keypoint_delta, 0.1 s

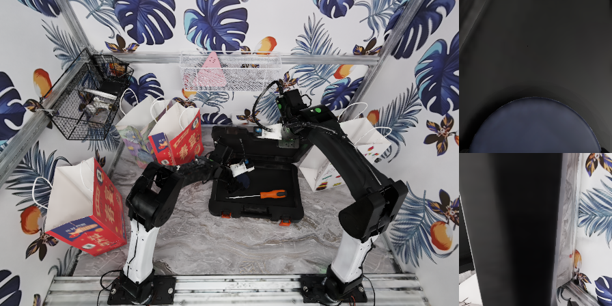R 206 552 520, 4 83 55, 5 -55 83, 43. L 57 772 468, 61 77 19, 28 2 -96, 82. Camera 808, 1 78 63, 100 -2 0

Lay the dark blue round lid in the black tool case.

R500500500500497504500503496 L503501499501497501505501491
